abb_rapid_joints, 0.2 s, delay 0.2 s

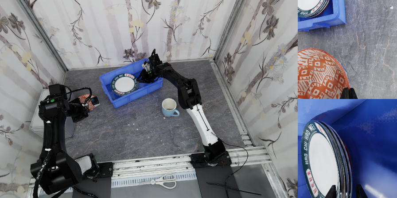R joints 22 153 137 -38 -39 33, 540 35 62, 17 75 -64, 13 -66 -74, 24. L joints 15 66 61 -64 23 83, 255 306 193, 42 -28 -87, -89 -32 -32, 3. Camera -187 17 913, 56 -3 -83, -9 -100 -2
T_ROB_R: MoveAbsJ [22.0,153.5,137.4,-38.0,-38.6,32.6], vmax, fine, tool0;
T_ROB_R: g_MoveTo 24.1;
T_ROB_L: MoveAbsJ [15.0,65.6,61.5,-63.9,23.3,83.3], vmax, fine, tool0;
T_ROB_L: g_MoveTo 3.0;

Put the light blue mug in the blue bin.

T_ROB_R: MoveAbsJ [20.9,124.0,108.8,-35.3,-33.6,23.2], vmax, fine, tool0;
T_ROB_R: g_MoveTo 47.1;
T_ROB_L: MoveAbsJ [-1.3,78.8,75.5,-59.6,16.3,67.5], vmax, fine, tool0;
T_ROB_L: g_MoveTo 0.0;
